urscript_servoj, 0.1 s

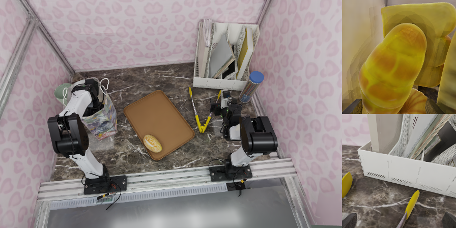R joints -5 88 13 62 -7 -4, 372 -315 105, 97 4 -24, 5 -100 5, 93. L joints 2 103 77 -63 -14 -21, 330 359 85, 1 24 -97, 40 -89 -22, 72. Camera -176 -10 979, 48 -3 -88, -9 -100 -2
servoj([-0.0956, 1.5424, 0.2353, 1.0742, -0.1216, -0.0743]) # right
rq_move(0) # right
servoj([0.0276, 1.7929, 1.3442, -1.0973, -0.2484, -0.3651]) # left
rq_move(57) # left

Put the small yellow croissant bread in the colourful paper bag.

servoj([0.0236, 1.7779, 1.3799, -1.1351, -0.2475, -0.3684]) # left
rq_move(56) # left
